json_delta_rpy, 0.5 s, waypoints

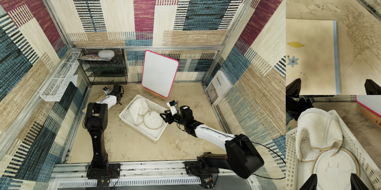R 321 -95 130, 62 65 -44, 58 -75 -31, 52. L 522 310 55, 56 39 -73, 70 -70 16, 92. Camera -111 59 880, 63 -1 -78, -3 -100 -1

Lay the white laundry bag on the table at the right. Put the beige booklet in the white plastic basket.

{"right": {"position": {"x": -21.0, "y": 70.9, "z": 0.7}, "rotation": {"roll": 7.8, "pitch": 7.0, "yaw": 12.4}, "grip": 0.56}, "left": {"position": {"x": -4.5, "y": 2.0, "z": -34.4}, "rotation": {"roll": 3.5, "pitch": 15.0, "yaw": 3.1}}}
